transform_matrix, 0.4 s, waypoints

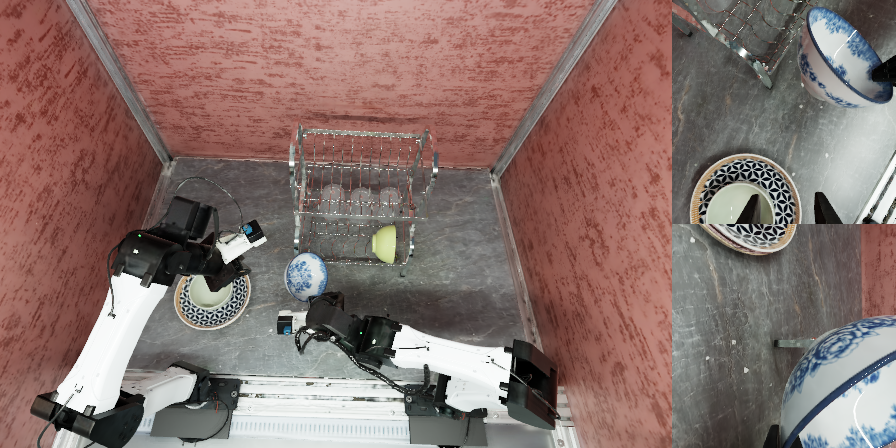R 190 28 175, 62 48 -62, 70 1 71, 4. L 226 180 284, 30 -42 -86, -84 -54 -3, 29. Camera -81 -11 991, 51 -1 -86, 3 -100 3
right matrix: -0.351 0.702 0.620 0.190 0.875 0.010 0.484 0.028 0.333 0.713 -0.618 0.175; gripper: 0.004
left matrix: 0.450 -0.841 0.302 0.226 -0.731 -0.541 -0.417 0.180 0.513 -0.033 -0.857 0.284; gripper: 0.029

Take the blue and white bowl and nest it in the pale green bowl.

right matrix: -0.450 0.400 0.798 0.184 0.855 0.452 0.255 0.059 -0.259 0.797 -0.546 0.151; gripper: 0.000
left matrix: 0.464 -0.825 0.322 0.234 -0.723 -0.563 -0.401 0.162 0.512 -0.047 -0.857 0.275; gripper: 0.030
